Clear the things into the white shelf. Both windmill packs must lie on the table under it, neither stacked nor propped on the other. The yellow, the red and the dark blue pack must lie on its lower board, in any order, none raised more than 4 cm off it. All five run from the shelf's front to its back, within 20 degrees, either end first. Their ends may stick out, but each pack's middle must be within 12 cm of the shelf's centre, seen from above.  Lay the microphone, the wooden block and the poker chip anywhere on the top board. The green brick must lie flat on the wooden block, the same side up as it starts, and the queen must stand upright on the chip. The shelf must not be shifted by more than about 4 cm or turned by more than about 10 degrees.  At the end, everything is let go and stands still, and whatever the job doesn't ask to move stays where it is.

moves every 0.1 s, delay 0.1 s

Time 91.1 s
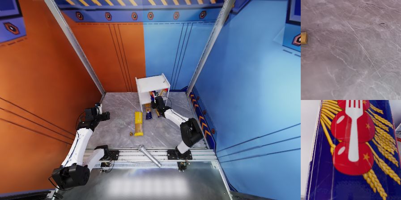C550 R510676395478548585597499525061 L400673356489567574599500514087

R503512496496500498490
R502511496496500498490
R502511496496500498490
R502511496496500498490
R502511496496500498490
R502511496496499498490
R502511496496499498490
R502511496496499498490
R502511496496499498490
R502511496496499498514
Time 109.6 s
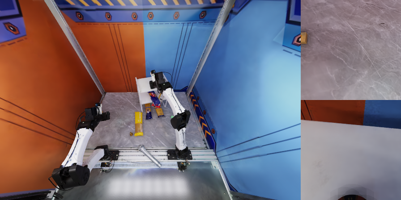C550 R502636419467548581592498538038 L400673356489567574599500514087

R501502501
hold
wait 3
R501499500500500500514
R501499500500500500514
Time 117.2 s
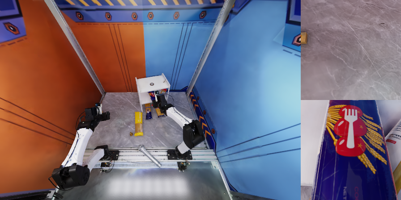C550 R511672393475554580595498531060 L400673356489567574599500514087

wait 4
R499483500506500502490
R498466501512500504490
R492454500516501507490
R486442500520502509490
R482442499520504509490
R477443498519504510490
R477444499519506511490
R479445502518507512490
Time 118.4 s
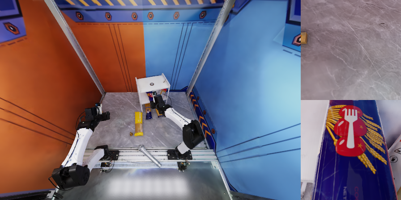C550 R506672390475554580595496532060 L400673356489567574599500514087

R481445505518509513490
R481447507518509513490
R479448509517510513490
R478450511517510513490
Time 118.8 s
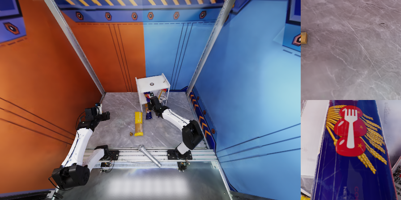C550 R500671387477553582595495531060 L400673356489567574599500514087

R478461509514509511490
R480472507511509509490
R483481505509508507490
R486490504506507505490
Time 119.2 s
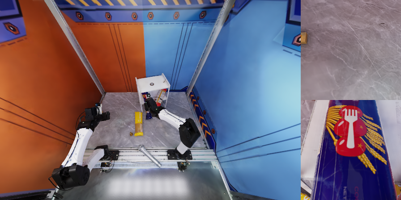C550 R494673386479552583596494528060 L400673356489567574599500514087

R491489504506506505490
R494488505506504505490
R496487504505503504490
R497487504505503504490
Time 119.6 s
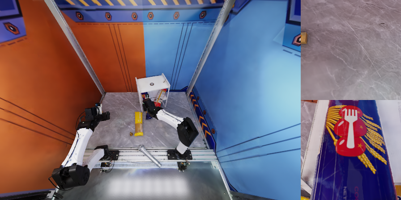C550 R491673386482551584597494525060 L400673356489567574599500514087

R497487504505503504490
R497487504505503504490
R497487504505503504490
R498487504505502504490
R498487505505502504490
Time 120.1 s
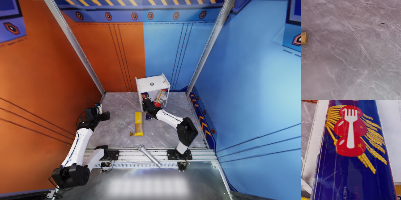C550 R491673386482551584597495524060 L400673356489567574599500514087

R499487505505502504490
R499487505505502503490
R499487504504501503490
R499487504504501503490
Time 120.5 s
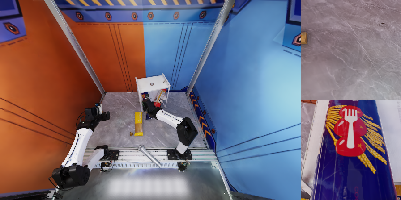C550 R491673386483551585597495523060 L400673356489567574599500514087

R498488503504500503490
R498489503503500503490
R499491502503500502490
R499493501
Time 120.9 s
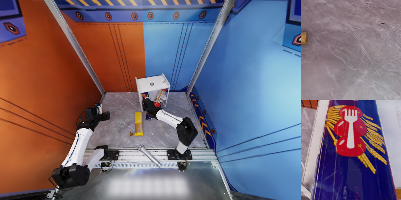C550 R491672387482548586597496522060 L400673356489567574599500514087

R500494500
R500496500
R500496499
R500496499
R500497499
R500497499
R500497499
R500497499
R500497499
R500497499
R500497499
R500497499
R500501500
R499506502502500501490
R498510503503499501490
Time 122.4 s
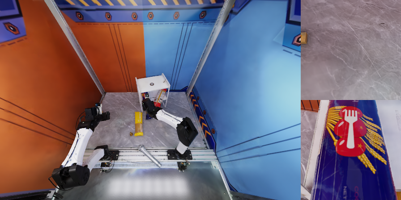C550 R490671387482547586597496522060 L400673356489567574599500514087

R497515504503499501490
R498523505502499500490
R499529505
R499534506499500497490
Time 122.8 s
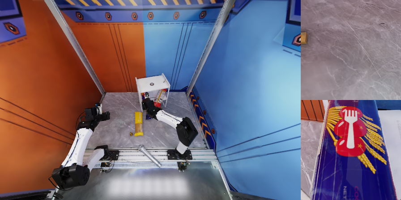C550 R489669389480541589597499522060 L400673356489567574599500514087

R499537507499500497490
R499541506498500496490
R501544504496500495490
R502540503495500495490
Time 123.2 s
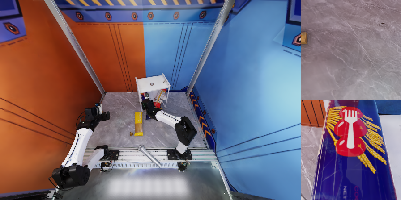C550 R488670390479538590597500522060 L400673356489567574599500514087

R503536502495500495490
R503533501496500495490
R502532501496499495490
R503533500496499495490
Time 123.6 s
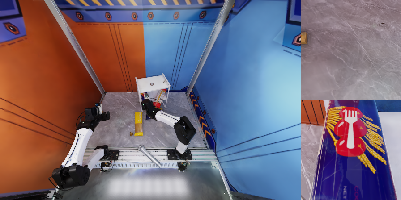C550 R488671391479538590597500523060 L400673356489567574599500514087

R503534500495500495490
R502532499495499495490
R502523499496500496490
R501509499
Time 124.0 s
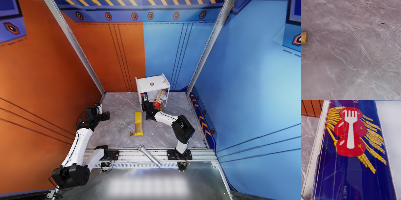C550 R488678390480541589597498523060 L400673356489567574599500514087

R501504499
R501504499
R501504499
R501504499
R501504499
R501504499
R501504499
R501504499
R501504499
R501503499
R501503499498500499514
R501503499498500499509
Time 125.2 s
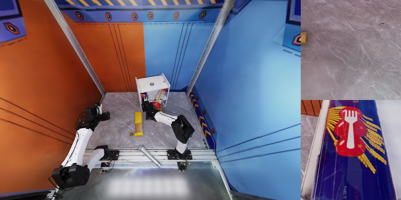C550 R488678391480541589597497523060 L400673356489567574599500514087

R501503499498500499508
R501507498497499498500
R502510496496499498500
R502510496496499497500
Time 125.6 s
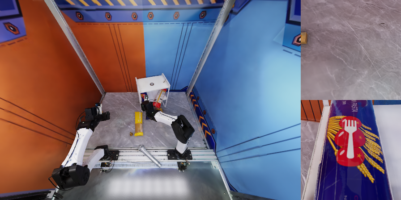C550 R487677391480538590598498522069 L400673356489567574599500514087

R502510496496499497500
R502509496496499498500
R501507497497499498500
R503503488
R505499478
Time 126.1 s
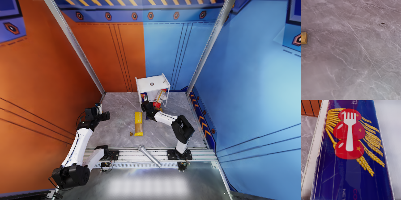C550 R488678391481541589597497522069 L400673356489567574599500514087

R509493465
R513489456
R513483453499503500500
R514481455498506500500
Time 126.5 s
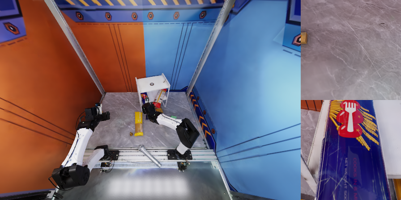C550 R490675381479542589597496524069 L400673356489567574599500514087

R518479462494513499500
R524480468491519498500
R529479481489526497500
R534478489489531498500
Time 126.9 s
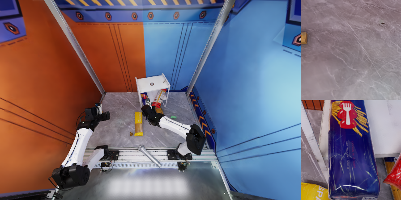C550 R493666371486545588599498516069 L400673356489567574599500514087

R540487499487536497500
R542501504485538496500
R541514506485534494500
R541517505487530494500
